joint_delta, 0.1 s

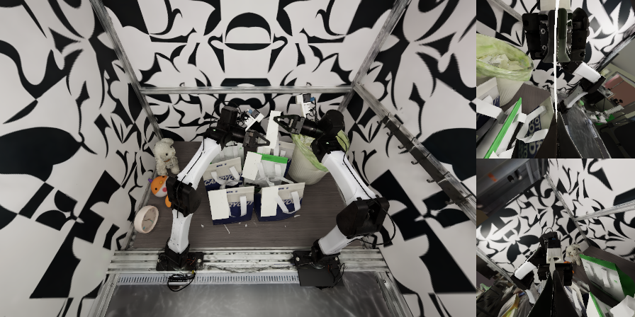R joints 7 95 94 17 -64 51, 406 -101 485, 30 95 11, 79 -18 -59, 0. L joints -27 121 132 -35 77 -11, 355 -67 406, -28 -95 -10, -80 18 58, 0. Camera -118 61 893, 63 -2 -78, -1 -100 1

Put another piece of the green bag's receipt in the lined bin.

R500508507512504503499 L500502503495497503499
